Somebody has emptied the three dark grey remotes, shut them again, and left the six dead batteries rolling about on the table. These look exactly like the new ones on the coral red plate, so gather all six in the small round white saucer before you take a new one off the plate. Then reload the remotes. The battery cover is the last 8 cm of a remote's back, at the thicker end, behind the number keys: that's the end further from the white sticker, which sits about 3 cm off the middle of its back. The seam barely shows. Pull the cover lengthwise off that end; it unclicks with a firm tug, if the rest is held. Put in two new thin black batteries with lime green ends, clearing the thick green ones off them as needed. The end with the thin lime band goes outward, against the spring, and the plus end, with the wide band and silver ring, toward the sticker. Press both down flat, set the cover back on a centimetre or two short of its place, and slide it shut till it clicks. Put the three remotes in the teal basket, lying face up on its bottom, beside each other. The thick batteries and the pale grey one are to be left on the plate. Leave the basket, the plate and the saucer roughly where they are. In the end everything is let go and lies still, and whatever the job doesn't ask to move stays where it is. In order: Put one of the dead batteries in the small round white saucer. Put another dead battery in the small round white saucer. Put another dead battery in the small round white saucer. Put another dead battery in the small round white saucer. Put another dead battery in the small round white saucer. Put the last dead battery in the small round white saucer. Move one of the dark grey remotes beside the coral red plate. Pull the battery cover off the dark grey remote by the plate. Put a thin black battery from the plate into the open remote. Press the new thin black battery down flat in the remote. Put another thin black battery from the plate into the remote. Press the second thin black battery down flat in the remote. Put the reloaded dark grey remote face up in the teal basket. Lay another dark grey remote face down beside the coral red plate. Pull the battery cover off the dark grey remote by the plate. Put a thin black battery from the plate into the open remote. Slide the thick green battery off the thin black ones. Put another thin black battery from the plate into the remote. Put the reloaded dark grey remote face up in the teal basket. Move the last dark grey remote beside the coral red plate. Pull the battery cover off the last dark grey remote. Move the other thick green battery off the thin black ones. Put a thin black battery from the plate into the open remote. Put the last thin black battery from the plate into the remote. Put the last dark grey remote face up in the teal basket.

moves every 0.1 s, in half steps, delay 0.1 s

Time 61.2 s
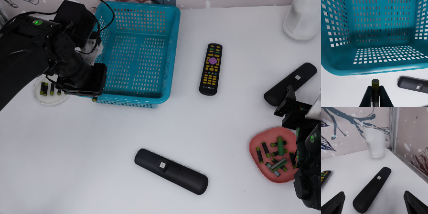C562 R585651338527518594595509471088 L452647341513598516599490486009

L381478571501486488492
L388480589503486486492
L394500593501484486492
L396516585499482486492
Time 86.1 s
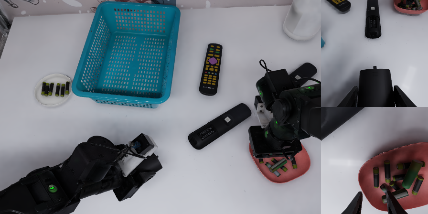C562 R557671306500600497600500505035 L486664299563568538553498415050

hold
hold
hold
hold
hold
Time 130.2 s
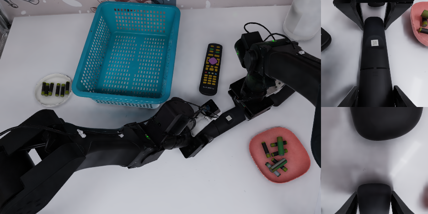C562 R551681341499600498548498412047 L525677326567565535548498412049

L471500481
L471502481494498506490
L473502481494498506490
L473502483494498508490
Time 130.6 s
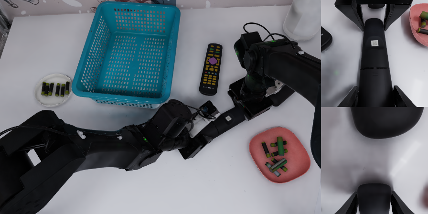C562 R551681341499600497548498413047 L524677326568564536548498413049

L473502485494498508490
L473502485494498508490
L479502487494500506490
L488502493496500506490
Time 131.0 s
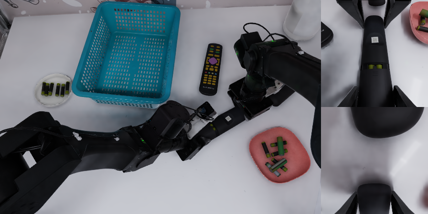C562 R551681341499600497549498413047 L522677324567565536549497413049

L494502496
L496502496
hold
hold
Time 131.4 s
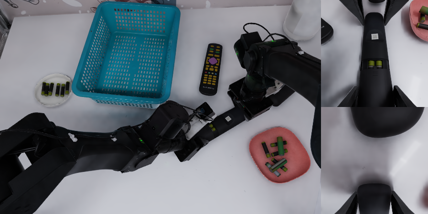C562 R551681340499600497549498413047 L521677323566567535550497413049

L500486500
L500468500
L500458500
L506448504504504498490
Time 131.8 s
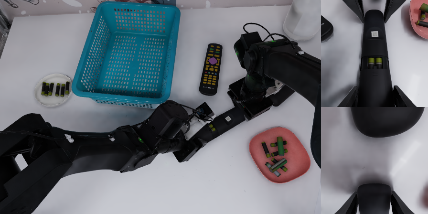C562 R551681340499600497549498413047 L520677322564569534550497413049

L514460509506504492490
L521470513510504490490
L527472515509504488490
L527470515509504488490
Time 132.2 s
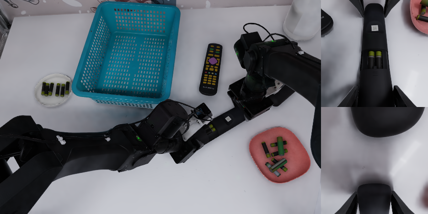C562 R551681340499600497549498413047 L518677321561572533550496414049

L527470515509504488490
L527470515509504488490
L527470515509504486490
L527470515509504486490
L527470515509504488490
L523474513509504488490
L517482511508502492490
L508492506504502496490
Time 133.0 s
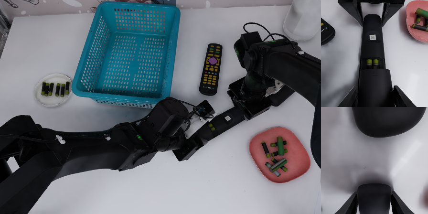C562 R551681341498600497548499412047 L521673323565568534549497413049

hold
L500504500
L498506500
L496508500
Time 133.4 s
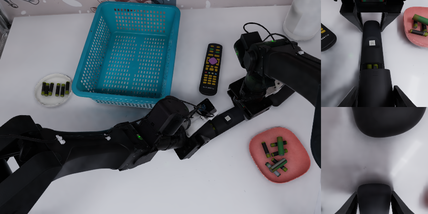C562 R551681341498600497548499412047 L522672323567566534548497412049

L496506500
L496504500
hold
L498502500
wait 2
L494504502
L492506502
L494512502
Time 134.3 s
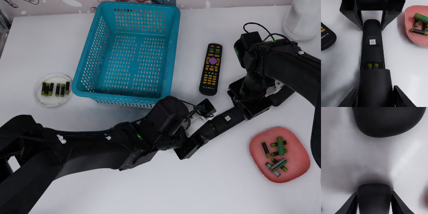C562 R551681341498600497548499412047 L521672323566566534548497412049

L496518500
L500516496
L500510496
L500504496
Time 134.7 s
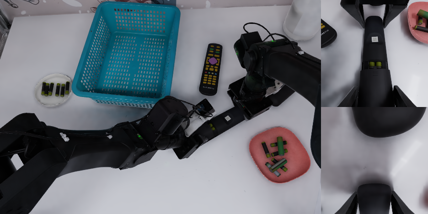C562 R551681341498600497548499412047 L521674324566567534549497413049

hold
L500502496
L498504496
L498506494
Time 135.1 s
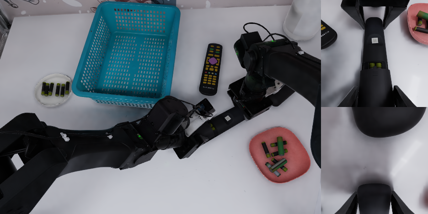C562 R551681341498600497548499412047 L521674324566566535548497413049

L496506494
L498504496
hold
hold
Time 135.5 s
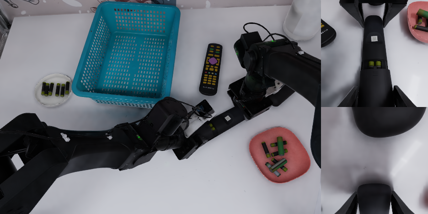C562 R551681341498600497548499412047 L521675324566567534548497412049

hold
L500504500
L500508500
L500516500
L500526500
L506522504
L510514506
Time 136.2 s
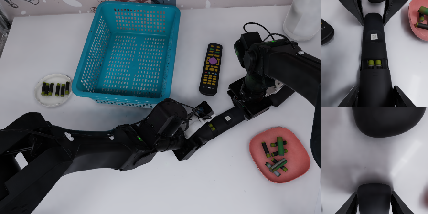C562 R551681341498600497548499412047 L521677324566567534548497412049

L514508507
L516508509
L517508511
L515506511
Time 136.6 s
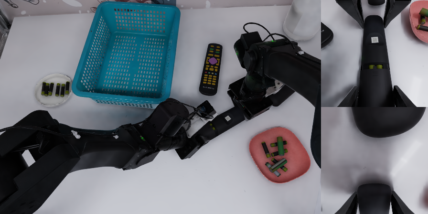C562 R551681341498600497548498412047 L523677325567565535548497412049

L510506510
L508506508
L504506506
L502506506
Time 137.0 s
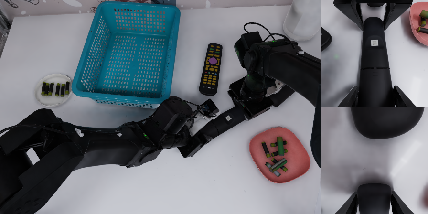C562 R551681341499600497548498412047 L524677326568565534547497412049

L502506506
L502506504
L500506504
L498506502
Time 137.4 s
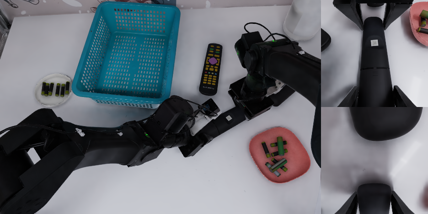C562 R552681341499600498548498412047 L525677326567566534547497412049

R496500500 L498506502
R496500500 L498506502
R496500500 L498506502
R494500498 L498506500
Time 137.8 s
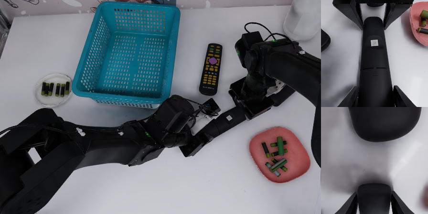C562 R552681341500600498548498412047 L525677326567566534547497412049

R494500498 L496506500
R494500498 L496506500
R494500500 L492504496
R494500498 L486504493
R494500498 L482502491
R496500500 L477502487
L473500481
L473500479
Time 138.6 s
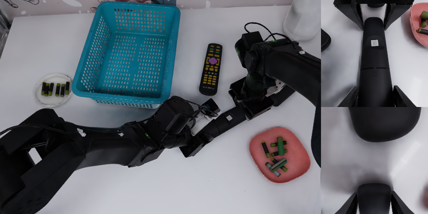C562 R552681341500600498548498412047 L525677326568565535548497412049

L473500481
L477500483
L479500483
L479500483
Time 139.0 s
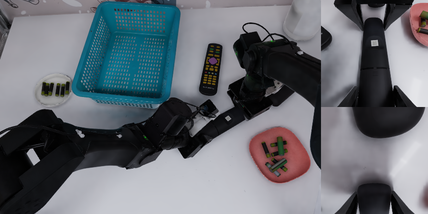C562 R551681341500600498549498413047 L524677326568565535548497412049

L479500483
R504500502 L483502485
L490500490
R502500504 L496500496
